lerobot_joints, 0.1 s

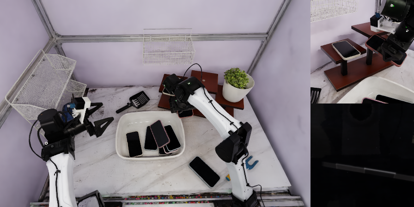R joints 36 124 134 -85 24 28, 408 -92 214, 42 -20 -89, 3 -97 23, 75. L joints 23 58 51 -8 75 12, 287 250 339, 60 -80 -7, -80 -60 3, 89. Camera -116 57 878, 64 -1 -77, -2 -100 0
{"right_j1.pos": 35.9, "right_j2.pos": 124.2, "right_j3.pos": 134.2, "right_j4.pos": -85.1, "right_j5.pos": 24.4, "right_j6.pos": 27.9, "right_grip.pos": 84, "left_j1.pos": 23.2, "left_j2.pos": 57.7, "left_j3.pos": 51.2, "left_j4.pos": -7.5, "left_j5.pos": 75.2, "left_j6.pos": 12.0, "left_grip.pos": 99}

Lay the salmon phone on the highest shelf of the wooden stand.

{"right_j1.pos": 27.8, "right_j2.pos": 118.6, "right_j3.pos": 137.6, "right_j4.pos": -75.3, "right_j5.pos": 27.2, "right_j6.pos": 23.4, "right_grip.pos": 71, "left_j1.pos": 23.2, "left_j2.pos": 57.7, "left_j3.pos": 51.2, "left_j4.pos": -7.5, "left_j5.pos": 75.2, "left_j6.pos": 12.0, "left_grip.pos": 100}
